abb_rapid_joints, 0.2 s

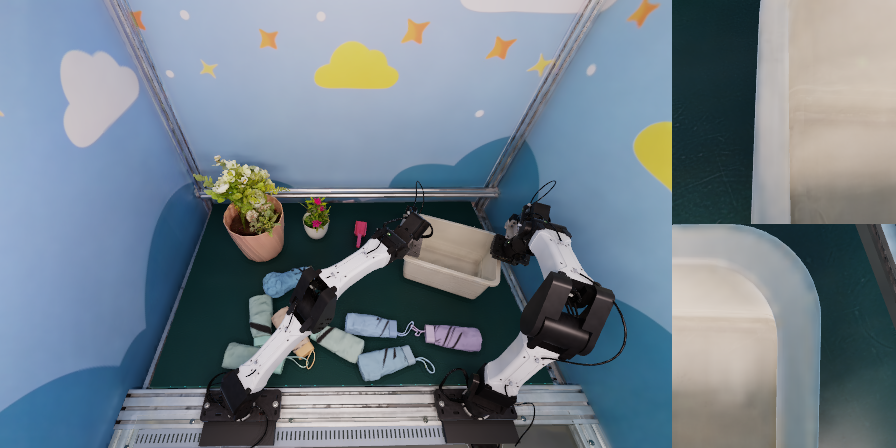R joints -23 101 84 -51 -5 1, 381 -454 146, 37 -6 -93, -38 -92 -9, 14. L joints -51 148 144 -42 -15 -26, 446 -179 138, 63 -36 -69, -38 -92 13, 14. Camera -131 66 898, 65 -1 -76, -1 -100 1
T_ROB_R: MoveAbsJ [-23.2,100.6,83.6,-51.0,-4.8,0.6], vmax, fine, tool0;
T_ROB_R: g_MoveTo 13.5;
T_ROB_L: MoveAbsJ [-51.1,148.2,144.3,-41.7,-15.2,-25.8], vmax, fine, tool0;
T_ROB_L: g_MoveTo 13.6;

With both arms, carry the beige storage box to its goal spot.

T_ROB_R: MoveAbsJ [-23.4,101.0,82.1,-47.2,-6.0,-0.3], vmax, fine, tool0;
T_ROB_R: g_MoveTo 0.0;
T_ROB_L: MoveAbsJ [-51.2,147.1,141.1,-38.1,-18.1,-25.4], vmax, fine, tool0;
T_ROB_L: g_MoveTo 0.0;
